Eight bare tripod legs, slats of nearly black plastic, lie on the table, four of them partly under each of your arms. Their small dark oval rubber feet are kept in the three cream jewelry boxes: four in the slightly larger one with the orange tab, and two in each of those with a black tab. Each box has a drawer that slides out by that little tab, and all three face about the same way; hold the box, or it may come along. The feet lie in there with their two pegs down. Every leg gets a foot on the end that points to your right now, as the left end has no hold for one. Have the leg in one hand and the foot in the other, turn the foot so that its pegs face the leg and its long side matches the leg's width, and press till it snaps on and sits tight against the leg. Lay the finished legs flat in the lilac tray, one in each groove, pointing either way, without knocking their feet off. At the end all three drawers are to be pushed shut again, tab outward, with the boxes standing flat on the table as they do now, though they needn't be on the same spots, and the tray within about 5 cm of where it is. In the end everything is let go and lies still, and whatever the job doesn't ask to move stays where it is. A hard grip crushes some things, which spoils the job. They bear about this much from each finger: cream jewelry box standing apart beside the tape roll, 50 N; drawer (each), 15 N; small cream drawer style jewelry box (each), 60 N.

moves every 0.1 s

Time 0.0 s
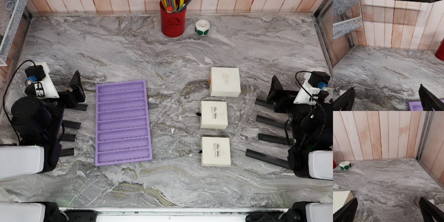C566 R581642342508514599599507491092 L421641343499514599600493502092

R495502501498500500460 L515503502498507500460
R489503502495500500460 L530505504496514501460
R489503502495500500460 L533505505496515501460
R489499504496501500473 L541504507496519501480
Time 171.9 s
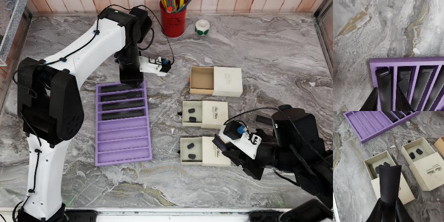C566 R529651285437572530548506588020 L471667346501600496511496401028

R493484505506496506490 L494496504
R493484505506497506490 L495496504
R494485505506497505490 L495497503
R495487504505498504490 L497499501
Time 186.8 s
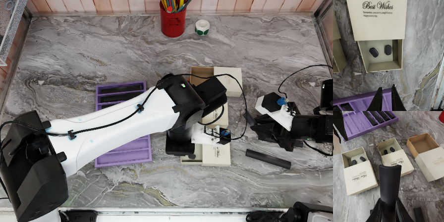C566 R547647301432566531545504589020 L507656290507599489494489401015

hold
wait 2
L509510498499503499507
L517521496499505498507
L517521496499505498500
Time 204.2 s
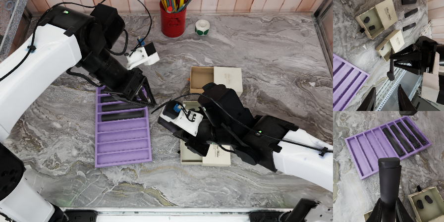C566 R496648296436573525539502592020 L487630310564573474560432457032

R479510488494491484490 L457519500515522510500
R482515487494491483490 L458518500517522511500
R483516486494491482490 L458519500517521512500
R484517486494491482490 L458519499517521513500
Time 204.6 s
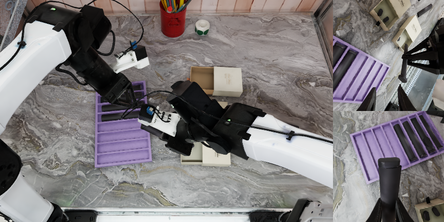C566 R487650294445582516530502595020 L475635312553581475554446436032

R483517486494491482490 L456518498517520513500
R484518485495490481490 L456514499519520513500
R485519485495490481490 L456512501520520513500
R485521484496490481490 L454513504516522513500
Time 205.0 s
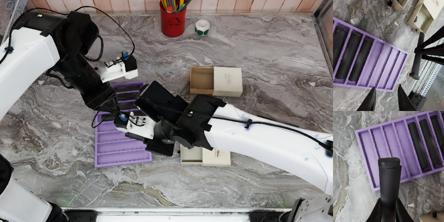C566 R479654291456589509521501598020 L463640312540590480546462420032

R486522485496490480490 L452516505512524514500
R487522485496490480490 L450518505508525515500
R488522485496490480490 L449521502505526516500
R490521484497491480490 L450523500503526516500
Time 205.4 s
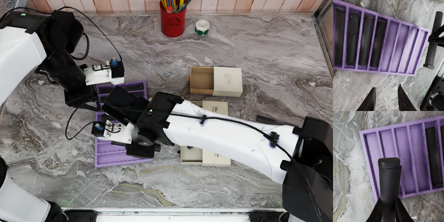C566 R470659288469595504511500599020 L449643315525596484530477407032

R491521484497490479490 L451524498502526516500
R493519484497491479490 L454522498504524512500
R497518486497492481490 L459520499506521509500
R503516486497493482490 L465516500508518506500
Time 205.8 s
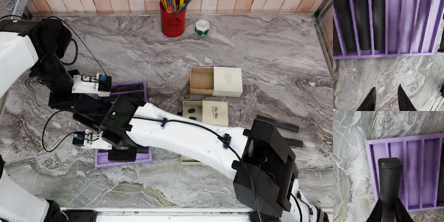C566 R463663286481598501503499600020 L436650315513598483512482402032

R509514488497495485490 L476509501507514504500
R508512489498496486490 L481503502508512503500
R508512490498496487490 L483502502508510502500
R506511490498496488490 L483503499507508502500
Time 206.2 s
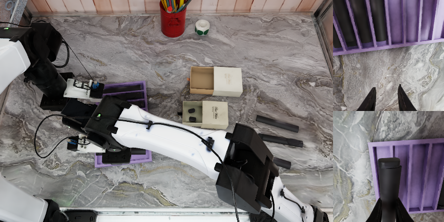C566 R461664285487599501499499600020 L431653316510599489501488401032

R507512490497496488490 L485503499506507502500
R508512490497496489490 L487502499505506502500
R508511491497497489490 L488502499505506502500
R509511490497497489490 L487502498504505502500
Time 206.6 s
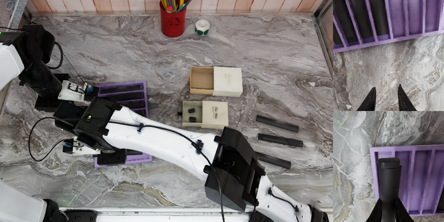C566 R459665284491600501497499600020 L428654317510599492494493400032

R508511491497497489490 L488502497504505502500
R511511491497497490490 L491501497503503502500
R513511491497498491490 L494500496502502502500
R514510492497498492490 L496499496
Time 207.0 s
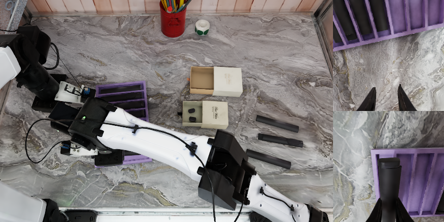C566 R458665284494600501496499600020 L426654318510599494490495401032

R512510492498499493490 L497499495
R512510492498499493490 L496499494
R512510492497499493490 L497499494
R510508493497499494490 L497498495
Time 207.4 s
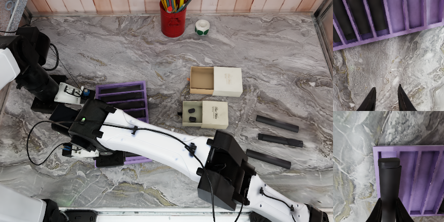C566 R460666283496600500495500600020 L425654317509599495490496401032

R508507495498499495490 L498499497
R505506498499499497490 L498500499
R502504499
hold
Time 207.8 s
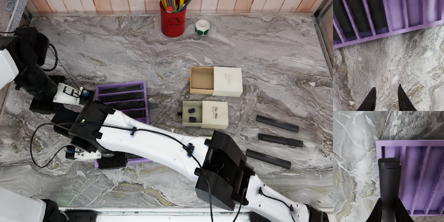C566 R462667282500600499494501600020 L425654317508600495490496401032

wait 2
R499505502
R499509504
R499509504
R498509505
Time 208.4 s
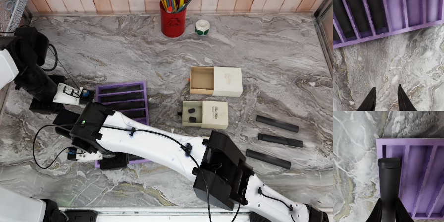C566 R462670282501600498493502600020 L425654317508600495490496401033

R497508506
R496507506
R496507506
R496508506
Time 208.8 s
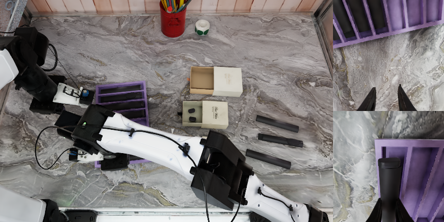C566 R462672282501600498493502600020 L425654317508600495490496401033

R497507506
R497504505
R496501505
R496500505
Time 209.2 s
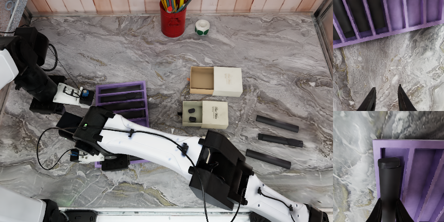C566 R462674282501600498493502600020 L425654317508600495491496401033

R497499506
R497499506
R497499504
R498499503
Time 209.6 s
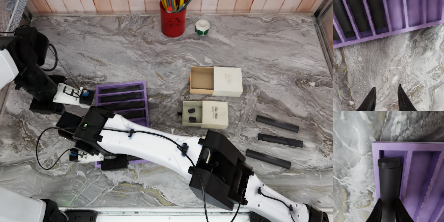C566 R462674282500600499493501600020 L425654317508600495491496401033

R499499503
R500499502
R500499502
hold
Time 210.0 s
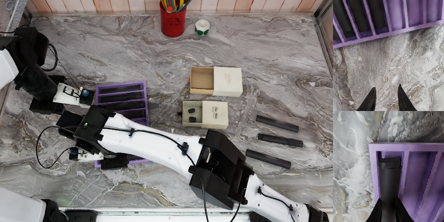C566 R461674283500600499493501600020 L425654317508600495491496401033

hold
hold
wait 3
R500499500500500500514 L501500500500500500489
R500498500500500500508 L501500500500500500489
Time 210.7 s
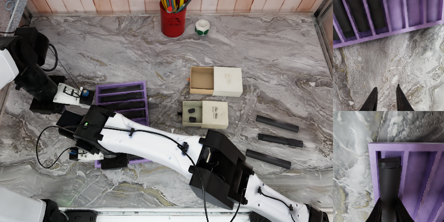C566 R461674283500600499493501600025 L425654317508600495491496401025

R500497500500500500506 L501500500500500500494
R500496500
R500486500
R501476500
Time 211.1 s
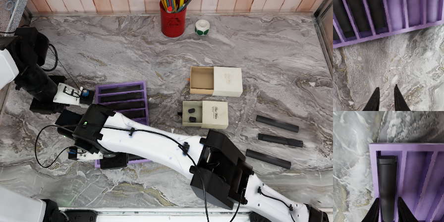C566 R461671283499600499493500600027 L425654317508600495491496400022

R510468501500504501500 L507500500
R522468501501507502500 L513501500
R535475502500515500500 L518501500
R534472506502522504500 L521501501
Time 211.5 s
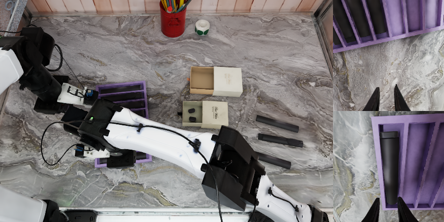C566 R469667282503600498500502600027 L428654317508600495491496401022

R530473510504527507500 L520502501500500500500
R532479510503529506500 L519502501
R534484510503530505500 L520503502
R535485511503531505500 L520502503501500500500
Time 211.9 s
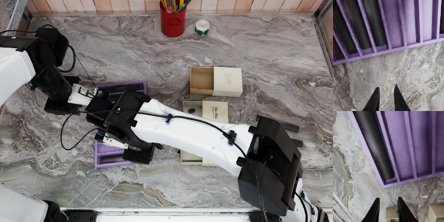C566 R481664285502600498527501596027 L434654316508600494490494401022

R537485511504531505500 L521502504
R537484511504531505500 L520502504
R536486511504530505500 L520501505
R535488510504530504500 L520500506502500500500
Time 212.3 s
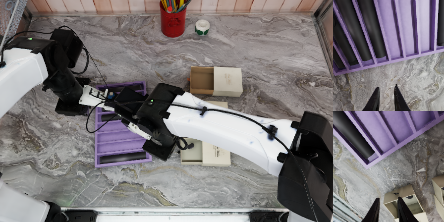C566 R492662288501600498551501586027 L440655316507599493489494401022

R532490509504530504500 L521500507
R530491509504530503500 L521500507
R530492509504530503500 L521499507503500500500
R531493509503530503500 L521499507503500500500
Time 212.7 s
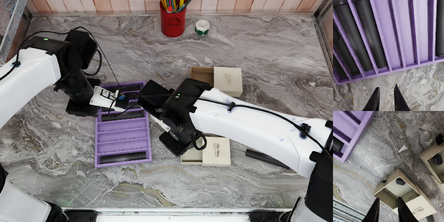C566 R503661292501600499576500565027 L447656315507599492488493401022

R533494509503530503500 L521499508503500500500
R532493509504530503500 L521499508503500500500
R532493508504530502500 L521499508503500500500
R532494508503530502500 L521499508503500500500
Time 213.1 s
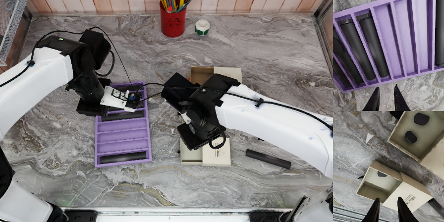C566 R514661296501600499591499541027 L453656316507599492487493401022

R533495508503530502500 L521499508503500499500
R534496508503530501500 L521500507503500500500
R533496507503529501500 L521499507503500500500
R532496507503529501500 L522499507503500499500
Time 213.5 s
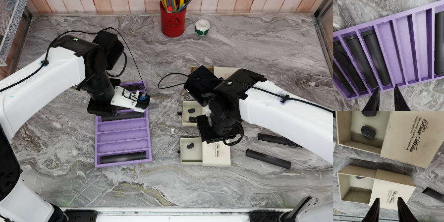C566 R526661299502600499599499512027 L460657316507599492486493401022

R532497507503529501500 L522499508503500499500
R531497507504529501500 L522499507503500499500
R530498506504529501500 L522499507503500499500
R529498506504529501500 L523499506503500500500
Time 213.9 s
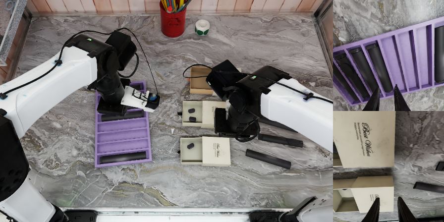C566 R536661303502600499599498483027 L466657316507599492486493401022

R528499507503529501500 L523499507503500500500
R528500507503529501500 L522500507
R527500506503529501500 L521500506
R526501505503529501500 L520500505
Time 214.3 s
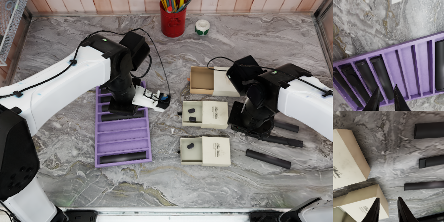C566 R547662306502600498590498456027 L473658317507599493485494401022

R525500506503529501500 L521499505
R525500506503529501500 L521500505502500500500
R526501506503529500500 L520500505
R526501505503529500500 L520500504
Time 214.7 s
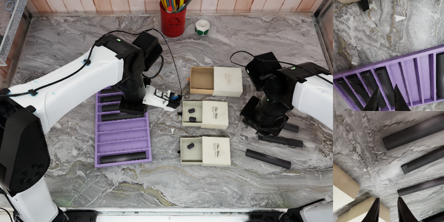C566 R557664309502600498573497432027 L479658318507600493485494401022

R525501505503529500500 L520500503501501500500
R524501505503529500500 L521500503
R522500505503529500500 L520500502
R520501504502529500500 L520500502
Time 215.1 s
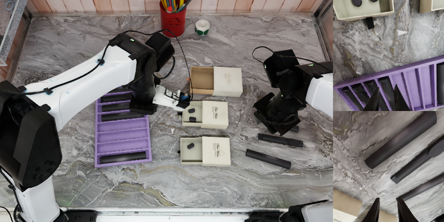C566 R566664312501600499551498414027 L485659318507600493484495401022

R521502504502529500500 L521500502
R522502505502529500500 L521500502501501501500
R522503505501530500500 L521500502
R520503506501530500500 L520501501
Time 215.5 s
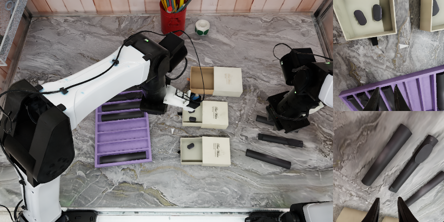C566 R575665313501600499524499403027 L492659318507600493483494402022

R518503506501530501500 L520501502
R517501508502529501500 L519501502
R516499510502530500500 L520501502
R516498511502530500500 L519500502502501501500
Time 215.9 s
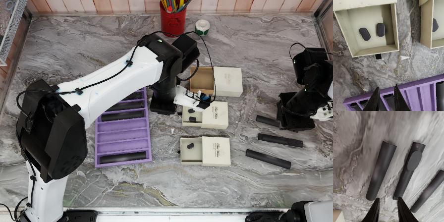C566 R582666314501600498495498400027 L499660318507599493483494402022

R510498509502522500500 L513500502
R508498506502518500500 L512500502
R506498505502515500500 L511500502
R507498506502514500500 L512501503
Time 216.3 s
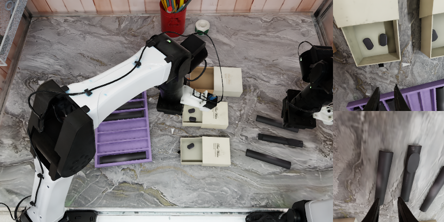C566 R586666315501600498480498402027 L502659318507600493482495402022

R505498505502511500500 L509501502
R503498504502508500500 L507501501
R502498503501507500500 L508500502
R503498504501506500500 L510500503
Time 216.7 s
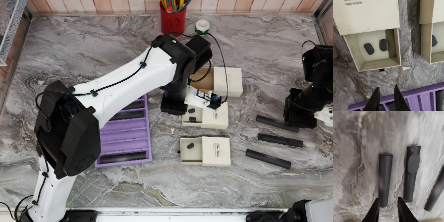C566 R587666316501600498471498404027 L505660318507600493482495402022

R503498504501506500500 L511501502
R502498503501505500500 L508501502
R501498501501504500500 L505501501
R501498501501503500500 L502501502
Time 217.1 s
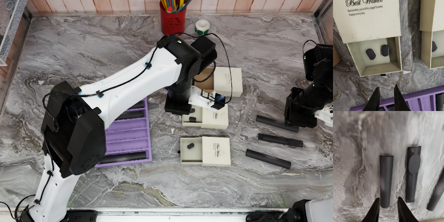C566 R588666316501600498468498405027 L507660318507600493482494402022

R501498501 L502500502
R501498501 L502500502
R500498501 L502500502
R500498501 L502501502
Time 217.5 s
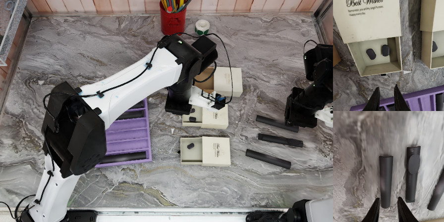C566 R588666316500600498467498406027 L507660318506600494482495402022

R500498502 L501501502
R500498501 L501501502
R500498501
hold
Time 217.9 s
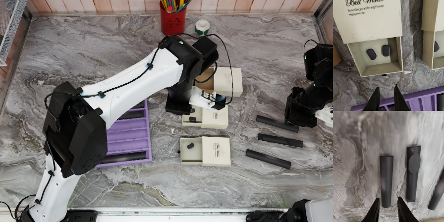C566 R588666316500600498466499406027 L507660319506600494482496402022

hold
hold
R499507501501500500515 L507503500500501498500
R497515502501500500515 L514507499499502497500
R496522502501500500509 L519511498499502496500
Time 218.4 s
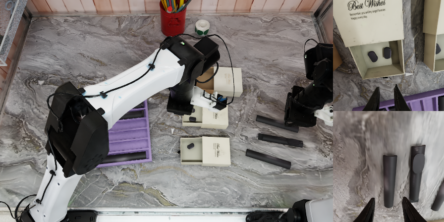C566 R588667318501600501466501406042 L509661319506600495481496402022

R495529498 L522513496499502496500
R496530497 L520513495498502496500
R496528497 L519512496498501495500
R496521498 L516512497498500495500
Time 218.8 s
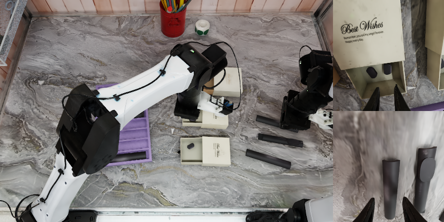C566 R588673318501600502465502406042 L514666318508600495479496402022

R496516497 L512513498498500496500
R496513496 L509513497498500497500
R496512493 L507514496
R496512492497499501500 L505512495
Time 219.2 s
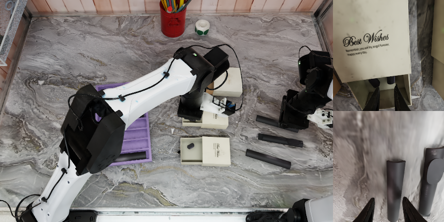C566 R589674319501600504464504407042 L517668319510599496479498402022

R496513491496499501500 L503512494
R496513491496499500500 L502514494497500499500
R496512491496499500500 L501512493497500499500
R496513491496499500500 L501513493497500500500
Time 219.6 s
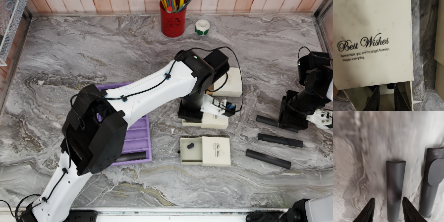C566 R588674319501600504464504407042 L517670319510599496479498402022

R497514491496499500500 L501514493497500499500
R497514491496498500500 L501512494497500499500
R496513491496498500500 L500510494497500500500
R496511491496498500500 L500507495497500499500
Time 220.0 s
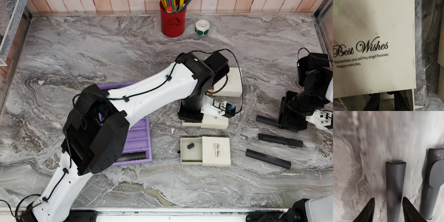C566 R588675319501600504464504407042 L517672318510599496479498402022

R497511491496498500500 L500506494497500500500
R497510491495498500500 L500506494497500500500
R497511491495498500500 L499506494497500500500
R497509492496499500500 L499506494497500500500
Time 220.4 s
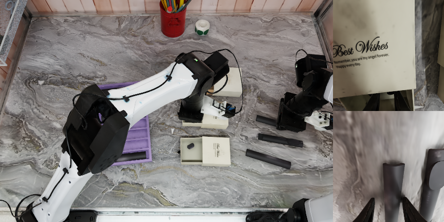C566 R588677318500600502465502406042 L517672318510599496479498402022

R498505494 L499505494497500500500
R499502496 L499504495
R499502496 L500504495
R499502496 L500500495
R499502496 L500496494
R499502496 L500496493
R499502496 L500496492
R499502496 L500498492
R499502496 L500500492
R499502496 L500502492
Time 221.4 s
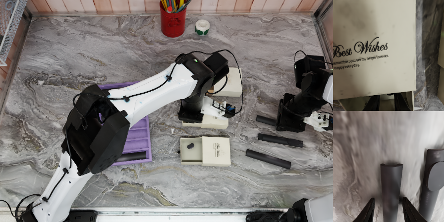C566 R588677318500600501465501406042 L517673318510599495479498402022

R499502496 L500504493
R499502496 L500503493
R499502496 L500503493
R499502496 L500503493
R499502496 L500503493
R499502496 L500503493
R499502496 L500503493
R499502496 L500503493
R499502496 L500503493
R499502496 L499495494
R499502496 L498487495
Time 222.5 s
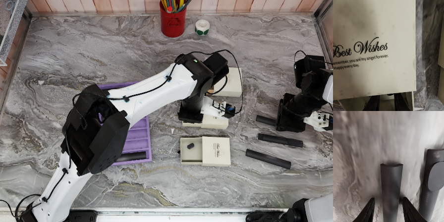C566 R588677318500600501465501406042 L517673318510599496479498402022

R499502496 L498482496
R499502496 L497479496
R499502496 L498483499
R499502496 L500489501
